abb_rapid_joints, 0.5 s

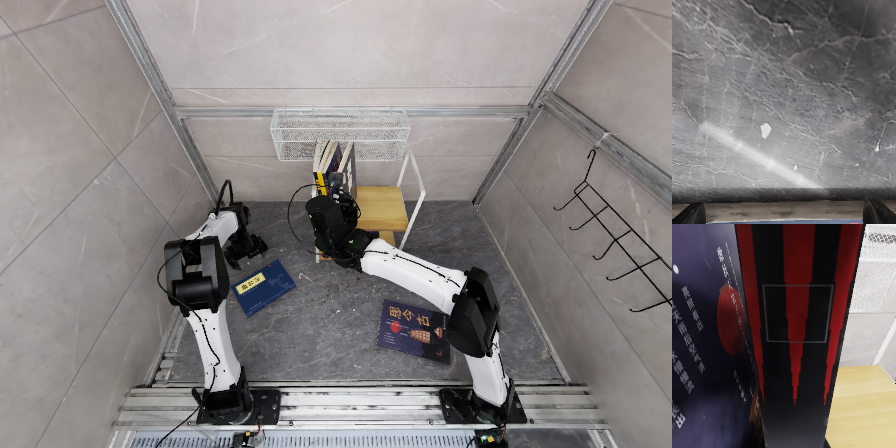R joints 52 122 109 -3 65 9, 456 39 324, 96 -24 -12, -23 -97 9, 16. L joints 8 125 96 -61 0 -29, 418 365 44, 0 0 -100, 60 -80 0, 85. Camera -50 65 801, 65 0 -76, 0 -100 0
T_ROB_R: MoveAbsJ [52.5,122.3,109.4,-3.1,65.0,9.3], vmax, fine, tool0;
T_ROB_R: g_MoveTo 16.4;
T_ROB_L: MoveAbsJ [8.2,125.3,96.3,-60.6,0.0,-29.0], vmax, fine, tool0;
T_ROB_L: g_MoveTo 84.9;

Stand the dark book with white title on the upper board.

T_ROB_R: MoveAbsJ [58.4,116.1,101.3,-6.4,70.2,13.7], vmax, fine, tool0;
T_ROB_R: g_MoveTo 18.7;
T_ROB_L: g_MoveTo 85.1;
